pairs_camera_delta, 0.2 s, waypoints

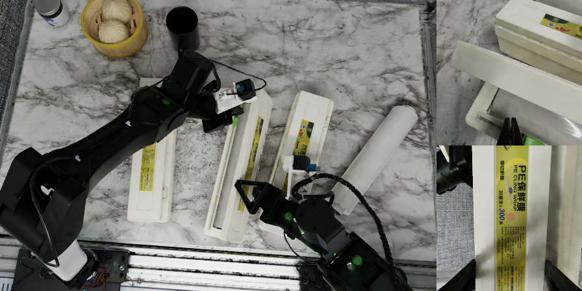R 65 92 649, -69 -40 60, 52 30 80, 72. L 45 -81 723, 74 2 68, 17 96 -22, 0. Camera 780, 0 -21 -98

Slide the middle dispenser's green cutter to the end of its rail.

R: position x=+1 y=+1 z=+2 rotation rx=-0.8 ry=+0.8 rz=-0.3 grip=-6 | L: position x=-1 y=+8 z=+3 rotation rx=+1.0 ry=+0.8 rz=-1.5
